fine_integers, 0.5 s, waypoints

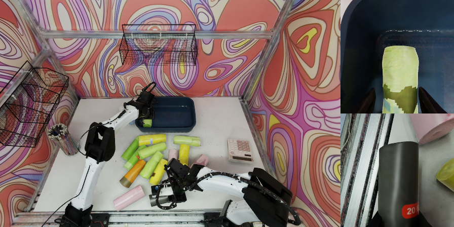R 93 -49 39, -16 47 -87, 98 20 -7, 34. L 554 79 54, 53 0 -85, 0 -100 0, 59. Camera -119 -61 885, 63 0 -77, -1 -100 0
9340,-4877,3921,-17077,-20575,-3783,3417,55366,7890,5383,30172,-12,8681,5870

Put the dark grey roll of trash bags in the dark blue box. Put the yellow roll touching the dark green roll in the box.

21942,-13146,12984,-24366,-15567,-5311,0,47698,8196,13461,28810,-9365,6778,6406
